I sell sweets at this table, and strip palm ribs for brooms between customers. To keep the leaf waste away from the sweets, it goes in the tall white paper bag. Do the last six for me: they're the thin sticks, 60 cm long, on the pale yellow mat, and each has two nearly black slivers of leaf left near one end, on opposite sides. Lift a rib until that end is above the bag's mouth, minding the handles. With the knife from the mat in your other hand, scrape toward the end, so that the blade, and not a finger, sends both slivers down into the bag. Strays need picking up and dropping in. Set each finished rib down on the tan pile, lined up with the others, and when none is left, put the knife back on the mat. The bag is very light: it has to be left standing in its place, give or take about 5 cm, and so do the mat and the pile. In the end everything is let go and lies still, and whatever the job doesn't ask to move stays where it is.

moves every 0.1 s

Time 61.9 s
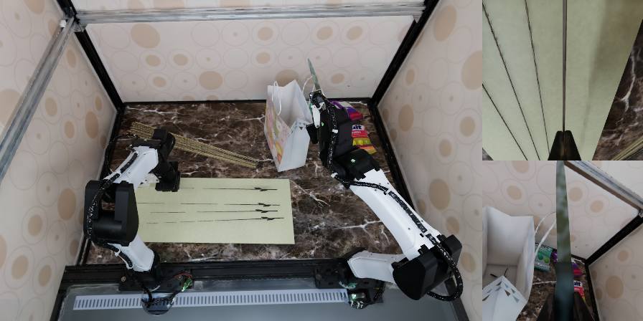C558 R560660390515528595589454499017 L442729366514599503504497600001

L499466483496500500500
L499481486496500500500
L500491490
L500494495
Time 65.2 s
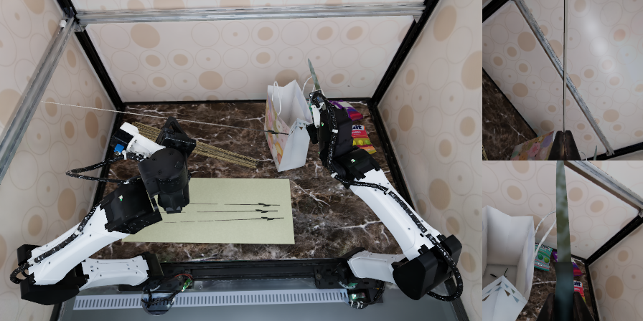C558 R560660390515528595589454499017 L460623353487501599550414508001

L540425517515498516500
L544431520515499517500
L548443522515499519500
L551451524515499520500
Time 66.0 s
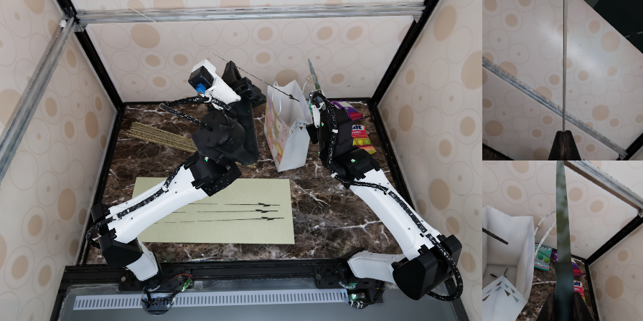C558 R560660390515528595589454499017 L496600370489476596581442495001

R489506500 L541496522511499516500
R484509501 L535498520510499514500
R479512501 L528500517509500511500
R479513501 L524501515508500509500
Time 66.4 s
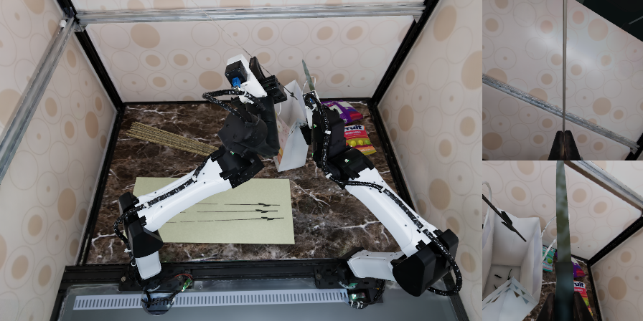C558 R555661390515528595589454500017 L507602376492471595589455493001

R485513500 L518500511506500506500
R489511499 L514499509506501504500
R495510499 L509498507505501502500
R497510499 L506497505505501501500
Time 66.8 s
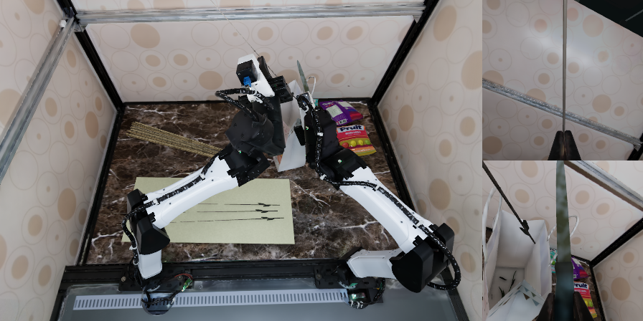C558 R552661390515527595589455499017 L510603378494469595591459493001

R498510499 L504497505505501501500
R497511499 L504497505504501501500
R497511499 L505498505504501501500
R497510499 L505498505504501501500
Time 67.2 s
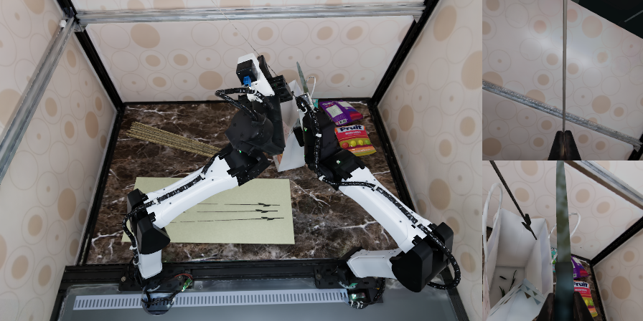C558 R552663390516528595589454499017 L510603378494468595591459492001

R499506500 L504499504504501500500
L503499502
L501498500
hold
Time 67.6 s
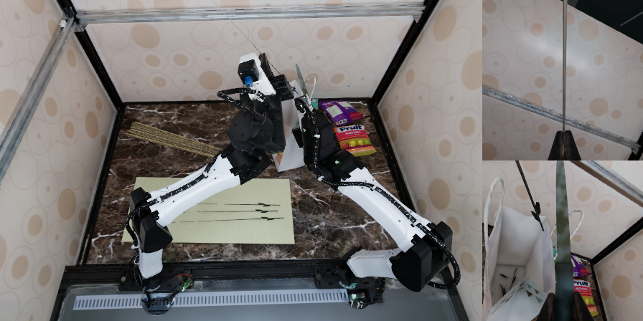C558 R552664390516528595589454499017 L511602379495465594591459490001

hold
L501502501
L501502501
L501502501
L501502501
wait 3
R490504500 L505513507
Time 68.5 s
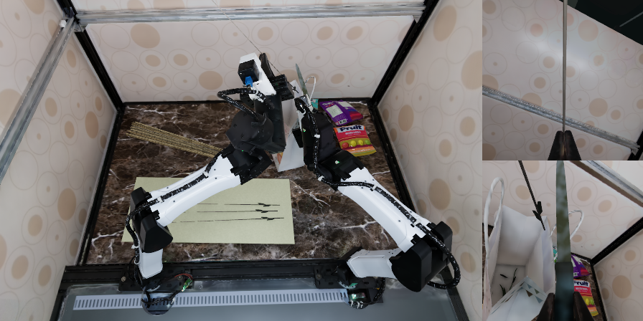C558 R552664390516528595589454499017 L511602379495465593591459490001

R481508500 L509524514
R476512501 L510524513
R479513502 L509520509
R491512504 L505508502
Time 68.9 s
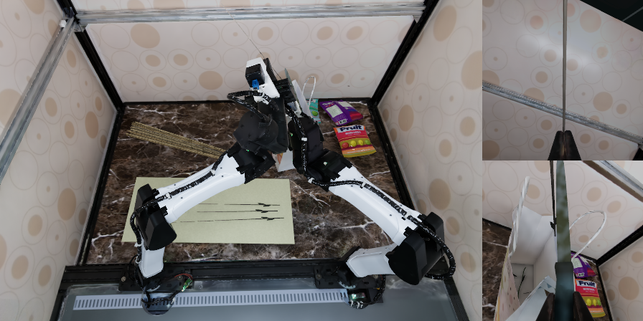C558 R545668390514529595589453501017 L514609383494466594592462492001

R500510505 L501501499501501497500
R504511507 L499498497501501497500
R505513508 L499497497501501497500
R505514508 L498494495501501497500
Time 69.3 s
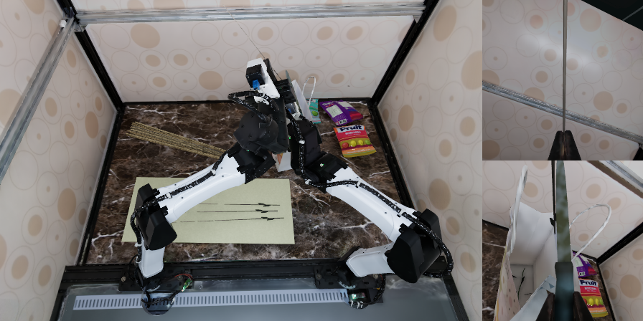C558 R545672392517528594589454498017 L514609383494466594592462492001

R503512509 L497492494501501497500
R500508507 L495487492501501497500
R499506507 L493483489501501497500
R498505505 L490477486501501497500
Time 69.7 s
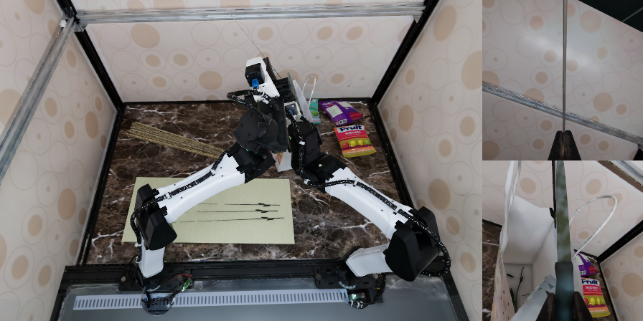C558 R547675393517528594589455497017 L514608383494466594592462492001

R498504505 L487473483501501497500
R498504504499497499490 L482467479
R499506503498498498490 L477460474501501497500
R501508502497498497490 L472454469501500496500
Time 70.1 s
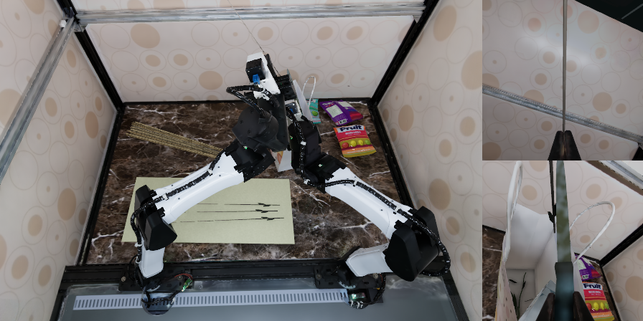C558 R545673394515525596591458497017 L514605382496467594593464492001

R502510502496499496490 L466448465502500495500
R504513502495499495490 L460442462503500493500
R503512502496499496490 L459446465502499494500
R501510501496498496490 L466457471501499495500
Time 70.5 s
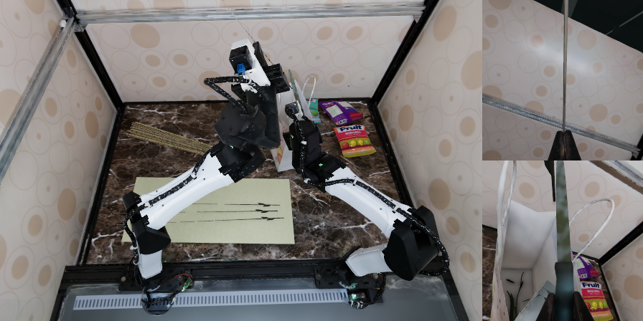C558 R547674395517526595590457496017 L507592374495465594592462491001

R498508500497498497490 L475468476
R495507500497498498490 L486479483
R494506499498498498490 L492486488
R492501497498498498490 L499495494
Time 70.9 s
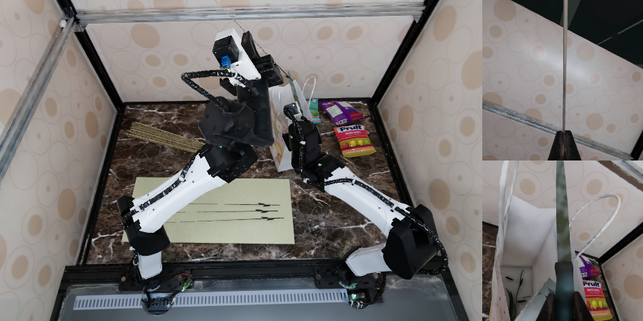C558 R547676395517527595590456497017 L502583369494463593590458489001

R491496495 L507505500497499502500
R488489491 L517520508496499503500
R488481489 L520527513497499503500
R490474489 L520534517497499502500
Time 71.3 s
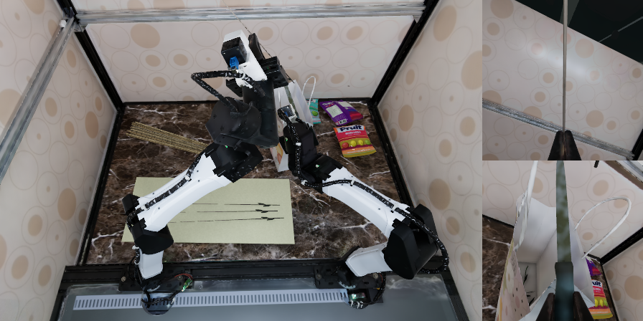C558 R543676393515529594588453500017 L505585370494464593591460490001

R493473489 L520539519
R498479491 L518541521
R501484493 L515541522500500497500
R504486495 L506532517501501495500
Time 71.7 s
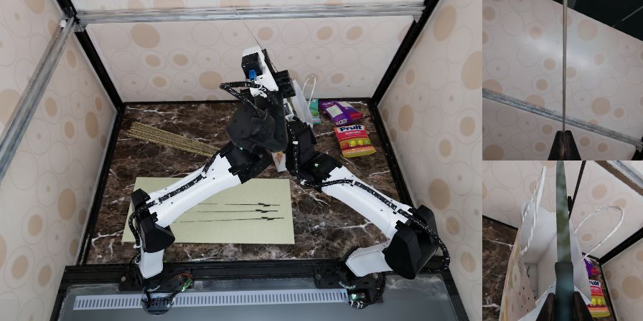C558 R541673391515530594588453501017 L512600378494467594593464493001

R505484496 L498524511502502495500
R506483497502501503490 L492512504502502494500
R508483499503501503490 L487500498503502494500
R509486502504501503490 L482488492503501494500
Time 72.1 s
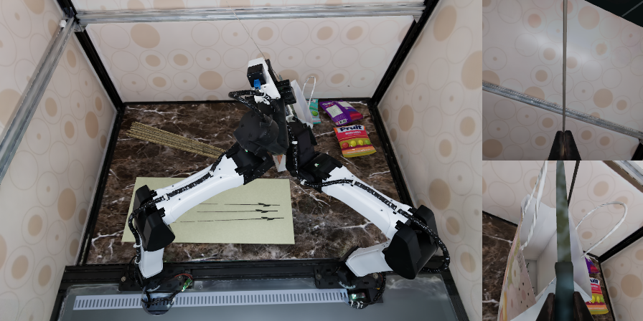C558 R542674391516531594587451501017 L514609382496467594593464492001

R510490504504501504490 L481484490503501494500
R511495506504500504490 L481482489502500494500
R511500507503500503490 L482483490502499496500
R509501506503499502490 L481482489501499497500
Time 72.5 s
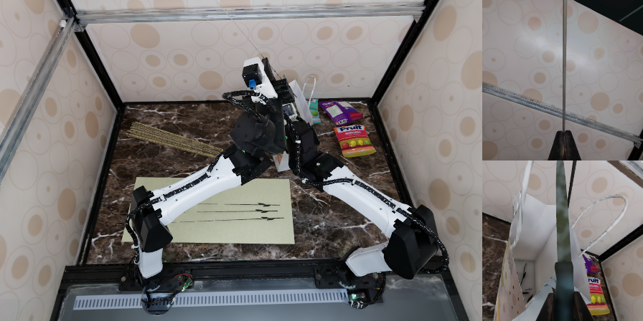C558 R545676393516531594588453500017 L513607381496466594592462490001

R506497505504499502490 L480479487501499497500
R505495504504499502490 L476474484501499497500
R504494504503499502490 L474470481501498497500
R504493503503500501490 L474467479500498497500
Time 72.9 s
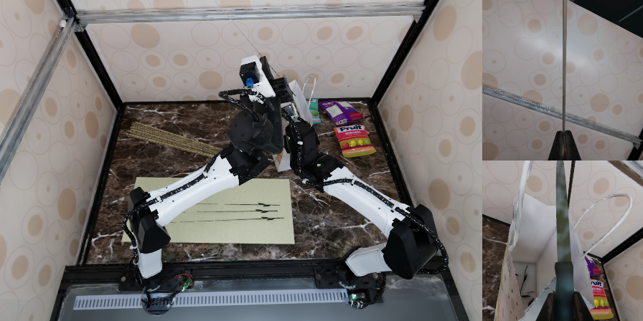C558 R544677394514529595589455501017 L512605380497466594592462489001

R506495502 L472464478500498497500
R508498501 L472466479501498497500
R509501499 L473469480501498496500
R506503498498503498490 L481469481501497496500
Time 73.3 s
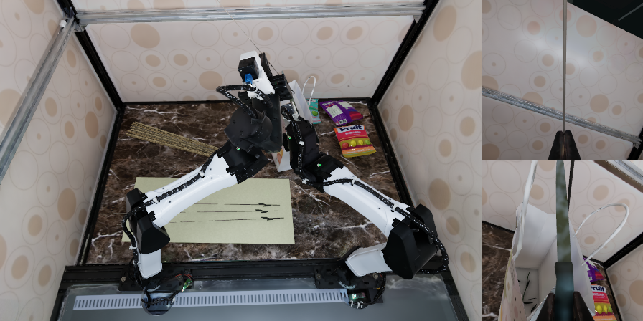C558 R543675395512527596590456501017 L511602379497466594592463489001

R503502496498503498490 L488467482501497496500
R496491490498503498490 L490471484501497495500
R487478484 L500491493
R487475486 L508509501497498503500
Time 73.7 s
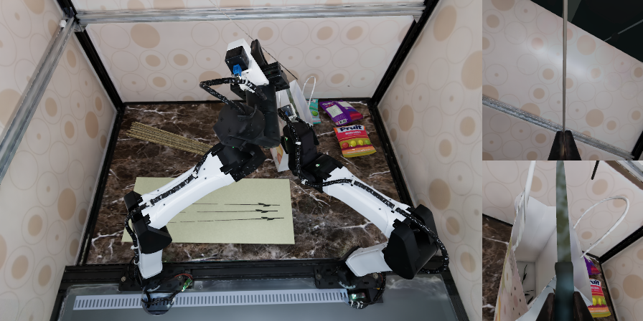C558 R544676393516530594588453500017 L507591374494463593590457489001

R492477491 L509511502497499504500
R500486496 L504506499497499502500
R500489497 L501503497
R499487498502501502490 L500502497
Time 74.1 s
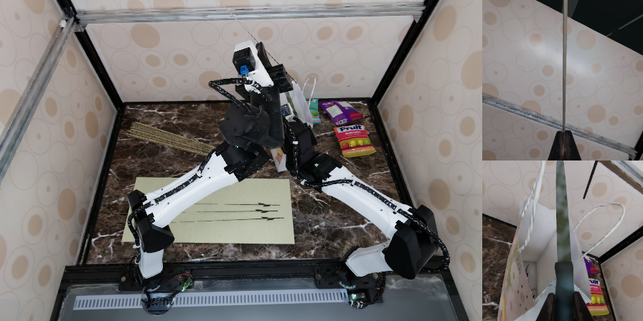C558 R542673391516530594588452500017 L509594376494464593591460490001

R499486498503500503490 L500502496
R499487499503500503490 L499501497
R498491498502500502490 L499500498
R499492498 L498499499
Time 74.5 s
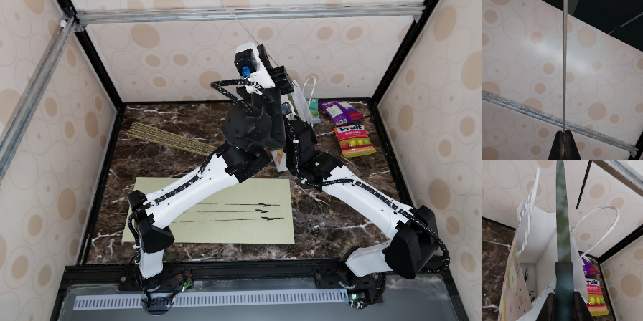C558 R542671391516529594589454499017 L509594375494466594591460491001

R499494498 L498498499
R500497499 L498498499
hold
hold
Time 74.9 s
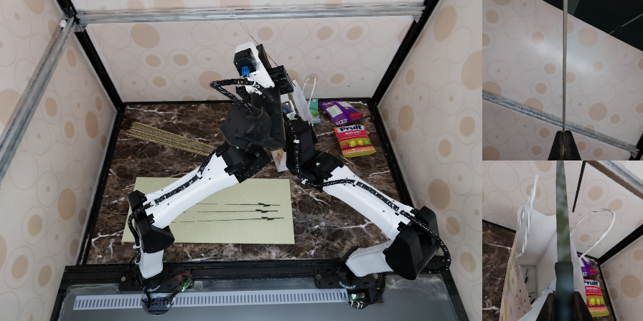C558 R542670391516528595589454499017 L509594375494466594591460492001

hold
L496494496499500500500
L493490492498501500500
L476485488496503487500
L459484485494505474500
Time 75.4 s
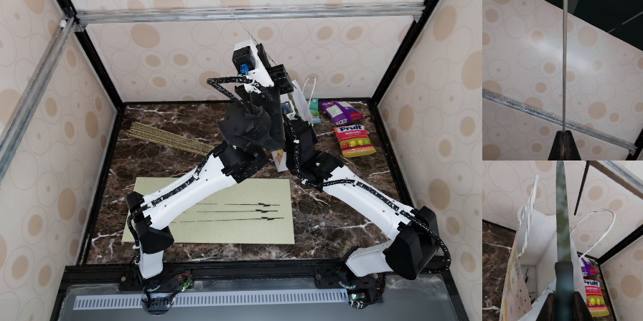C558 R542670391516528595589454499017 L509593374494467594591460492001

L443491486493505464500
L433497487493503458500
L432512491493501458500
L438528498492498461500
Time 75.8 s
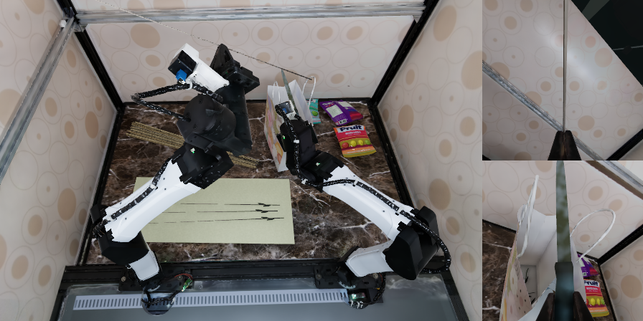C558 R542670391516528595589454499017 L487589367487477597567426492001

L442543503491495468500
L442550504491492473500
R504498500 L440555503490490480500
R507496500 L438555500490489483500
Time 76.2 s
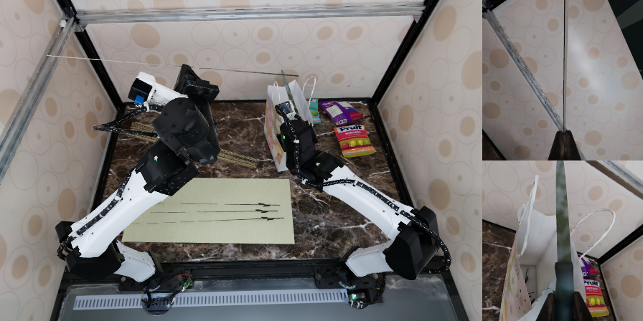C558 R542670391516528595589454499017 L468601367475490596547412503001

R516491499 L440559500489489487500
R523487499 L444564501488489491500
R530484499 L453574508485493492500
R531484499 L463581514483497491500
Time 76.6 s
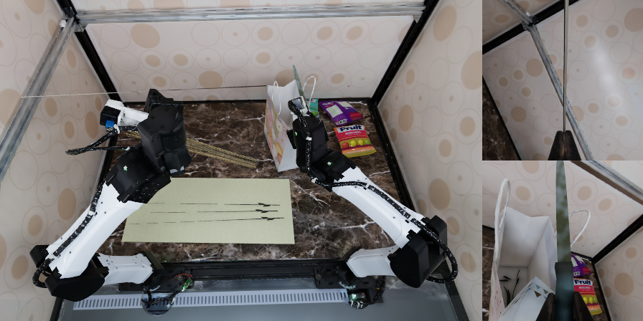C558 R550665390518527595590456495017 L448618368463503593538409518001

R528486499498496498490 L475588524478502488500
R525488500498495498490 L485592531475505485500
R518493501497495498490 L493592538472508484500
R511496501497495498490 L499594543469510483500
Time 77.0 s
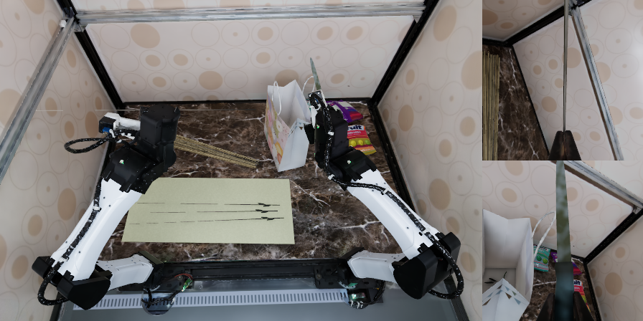C558 R559659389519526595590456494017 L440639375465526590530412537001

R503501502497495498490 L502592548467512483500
R499504502497495498490 L503589550466513483500
R497504502498496498490 L503584550467514484500
R498503502499496499490 L504575550469514484500
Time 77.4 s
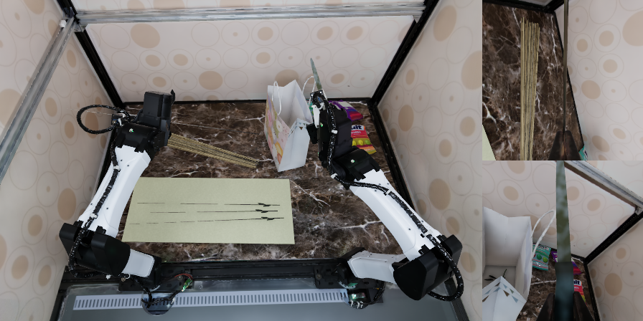C558 R560659389517528594589455497017 L436672394479565573521430569001

R498502502499497499490 L505568550472516484500
R498502502499497499490 L505566550474517485500
R499502502 L505568549476518486500
R499502502 L505569547478518486500
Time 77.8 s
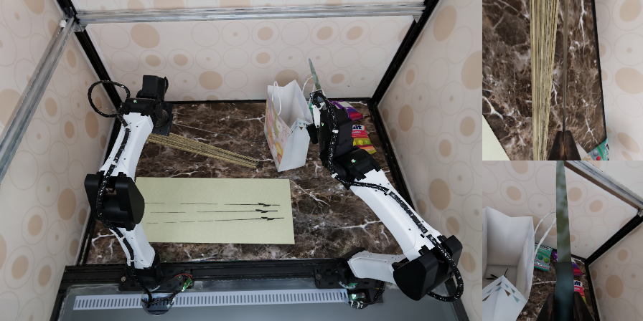C558 R560659390515528595589455499017 L436694412499585552523449583001

R499502501 L503571543481518486500
L501572540484517486500
L498570532487514488500
L497567527490512489500
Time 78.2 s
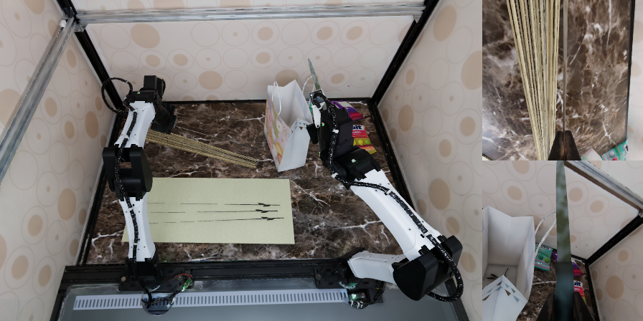C558 R560659390515528595589455500017 L435718426516592536530461587001

L497560517493509492500
L497553512496506493500
L497544506498503496500
L497539504500502497500
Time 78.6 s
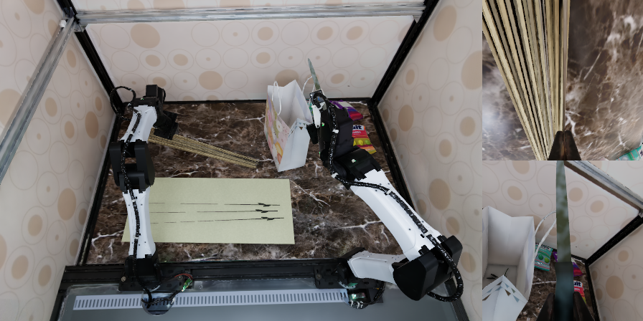C558 R560659390515528595589455500017 L435733430524592530533463587001

L496535499498500498500
L496532497497499498500
L495524498497499499500
L494518497
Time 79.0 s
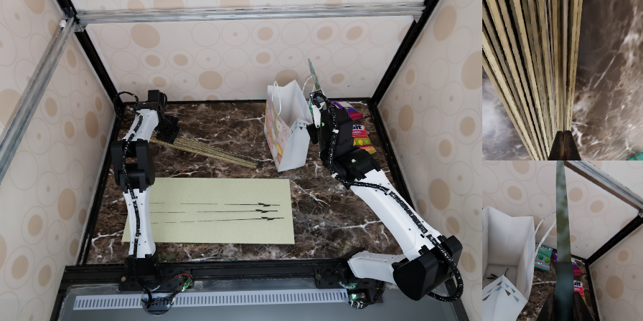C558 R560659390515528595589455500017 L436738430525592530534463587001

L494515497
L494514497
L494514496498498499500
L494514496498498499500
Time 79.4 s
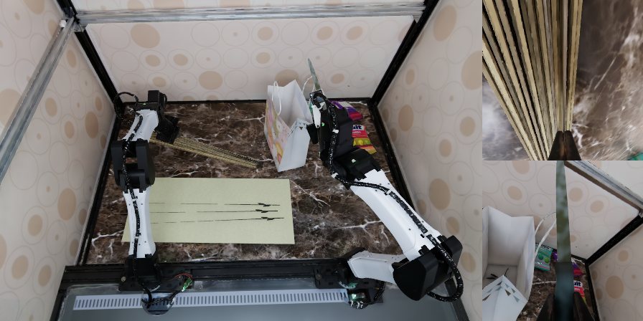C558 R560659390515528595589455500017 L435739430525592529534463587001

L495513496497498499500
L497507498
L498504500
hold
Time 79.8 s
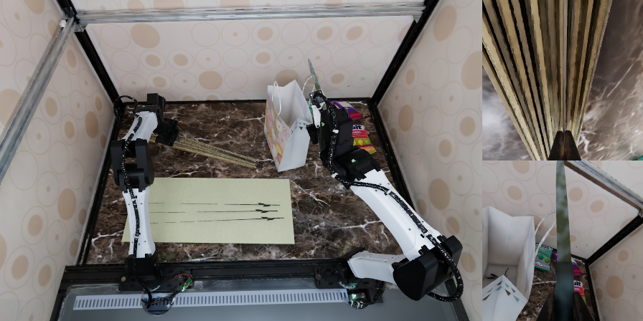C558 R560659390515529595589455500017 L435742429526592528533464588001

hold
hold
hold
hold
